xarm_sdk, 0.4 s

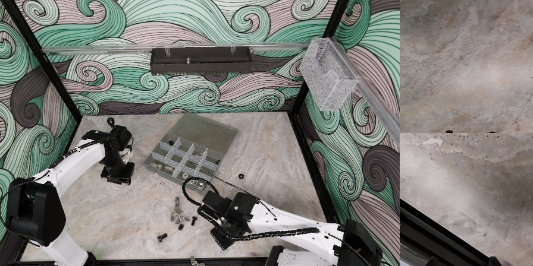R 94 -138 83, 1 11 -99, 61 -79 -8, 42. L 289 218 113, -1 -1 -100, -11 -99 1, 31. Camera -131 -66 881, 65 0 -76, -2 -100 -2
right.set_servo_cartesian([93.6, -138.2, 82.6, -175.3, -4.3, 37.1])
right.set_gripper_position(388)
left.set_servo_cartesian([289.4, 218.1, 113.2, 179.6, 0.4, -6.1])
left.set_gripper_position(284)

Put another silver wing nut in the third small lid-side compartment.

right.set_servo_cartesian([60.3, -75.8, 70.3, -174.5, -7.1, 47.5])
right.set_gripper_position(384)
left.set_servo_cartesian([276.0, 281.7, 115.9, 179.8, 0.7, -0.6])
left.set_gripper_position(275)
